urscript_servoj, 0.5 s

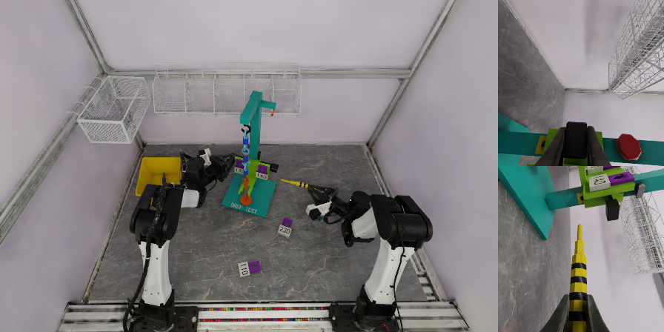R joints -3 116 33 76 -49 -85, 416 -201 98, 70 71 -8, 18 -7 98, 17. L joints -11 121 64 53 33 -88, 529 110 156, 72 -69 -6, 5 -4 100, 21. Camera -102 56 877, 63 -1 -77, -1 -100 1
servoj([-0.0570, 2.0306, 0.5790, 1.3333, -0.8540, -1.4842]) # right
rq_move(208) # right
servoj([-0.1953, 2.1119, 1.1173, 0.9298, 0.5705, -1.5290]) # left
rq_move(198) # left

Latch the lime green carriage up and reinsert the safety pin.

rq_move(245) # right
servoj([-0.1957, 2.0467, 1.1310, 0.8810, 0.5708, -1.5336]) # left
rq_move(233) # left
